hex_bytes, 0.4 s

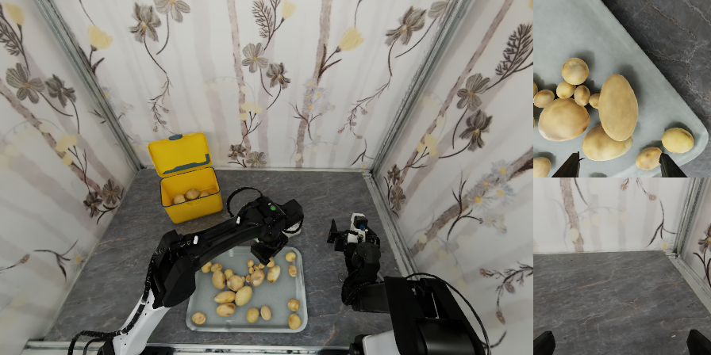R 282 672 406, 11 15 98, 99 -1 -11, 95. L 15 717 321, 1 100 0, 68 -1 73, 58. Camera 803, 1 73 68, 100 -1 0

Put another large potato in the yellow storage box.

8008008008008008000007FF80691B81081273A612
